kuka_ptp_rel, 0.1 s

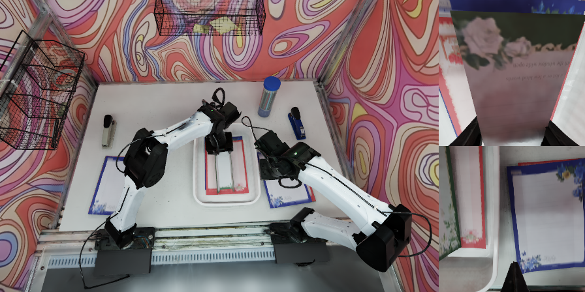R joints 36 63 52 -65 11 33, 187 -204 145, 30 -1 -95, 3 -100 2, 0. L joints -46 129 107 -61 7 -48, 309 -46 66, 0 -19 -98, 3 -98 19, 50. Camera -128 -10 900, 49 -3 -87, -3 -100 1

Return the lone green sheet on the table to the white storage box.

R: PTP_REL {A1 -0.70, A2 -0.03, A3 -0.10, A4 0.25, A5 -0.09, A6 -0.59}
L: PTP_REL {A1 0.05, A2 -0.14, A3 0.00, A4 0.31, A5 -0.32, A6 0.04}
L: GRIP(49.8)
